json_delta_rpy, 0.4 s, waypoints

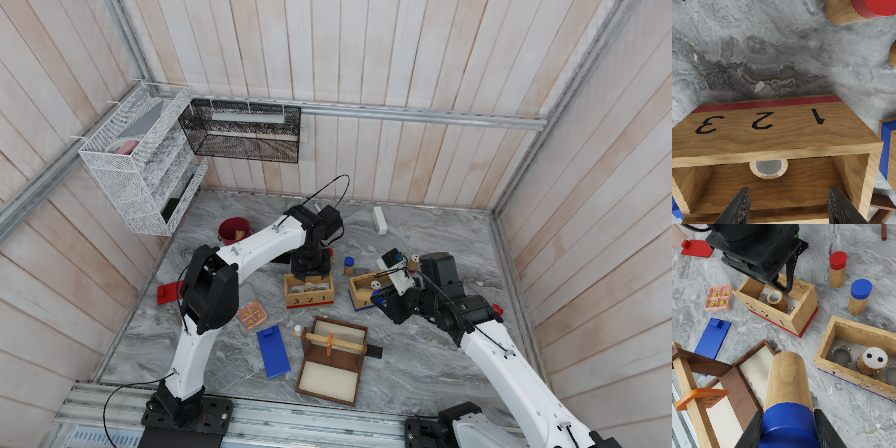R 247 -122 204, 37 65 -66, 69 -67 -27, 30. L 344 50 101, 1 -3 -100, 16 -99 3, 48. Camera -106 -41 880, 64 4 -77, 9 -100 2

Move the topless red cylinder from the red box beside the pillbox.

{"right": {"position": {"x": -0.1, "y": 0.2, "z": 0.1}, "rotation": {"roll": 0.0, "pitch": 0.0, "yaw": 0.1}, "grip": 0.20}, "left": {"position": {"x": -3.6, "y": 9.9, "z": 5.7}, "rotation": {"roll": 1.5, "pitch": 0.5, "yaw": 2.5}}}
